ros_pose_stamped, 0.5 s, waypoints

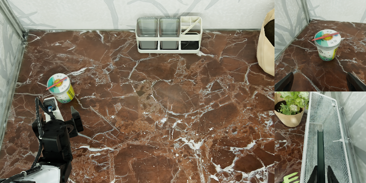R 280 -519 387, 73 -26 -63, -2 -93 36, 16. L 377 348 91, 84 33 -42, 33 -94 -9, 94. Camera 0 -3 1043, 43 10 -90, 6 -100 -8
right_pose: {position: {x: 0.2800, y: -0.5189, z: 0.3867}, orientation: {x: 0.901, y: 0.064, z: 0.394, w: 0.171}}
right_gripper: {position: 0.0160}
left_pose: {position: {x: 0.3773, y: 0.3481, z: 0.0914}, orientation: {x: -0.835, y: -0.117, z: -0.523, w: 0.126}}
left_gripper: {position: 0.0938}

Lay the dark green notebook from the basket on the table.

right_pose: {position: {x: 0.2798, y: -0.5084, z: 0.4053}, orientation: {x: 0.898, y: 0.073, z: 0.389, w: 0.191}}
right_gripper: {position: 0.0000}
